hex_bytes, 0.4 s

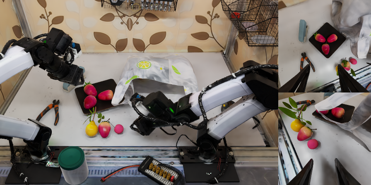R -8 696 637, -62 64 46, 60 0 80, 50. L -250 556 732, 21 83 52, 92 1 -38, 65. Camera 756, 0 65 76, 100 0 0

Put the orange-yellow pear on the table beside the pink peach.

8B59D1802499A79B7C9A48008008008068017FB4C8
